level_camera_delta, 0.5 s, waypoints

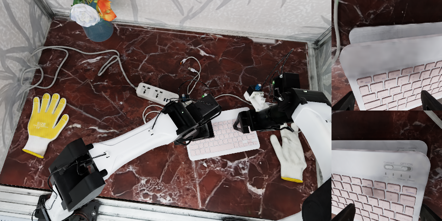R 279 707 166, -28 96 -1, 95 28 14, 80. L 104 711 136, 31 95 1, 94 -31 15, 80. Camera 777, 0 96 30, 100 0 0

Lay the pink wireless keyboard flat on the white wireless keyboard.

R477505488494497514499 L531496513508500489499
